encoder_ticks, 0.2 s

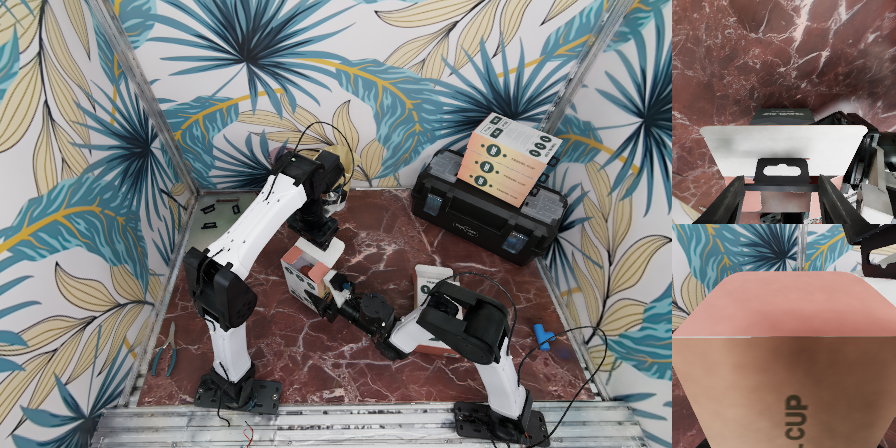R joints 61 123 45 79 2 -2, 253 148 115, 52 85 -2, 85 -52 0, 56. L joints -27 105 114 -94 1 5, 309 150 233, 7 -5 -100, -52 -85 0, 51. Camera -135 55 883, 61 6 -79, 10 -100 0
2738,3445,2561,2946,2074,2023,56,1741,3240,3350,983,2062,2102,51

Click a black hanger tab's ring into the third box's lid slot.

2738,3444,2561,2944,2067,2025,54,1739,3261,3365,980,2061,2105,41
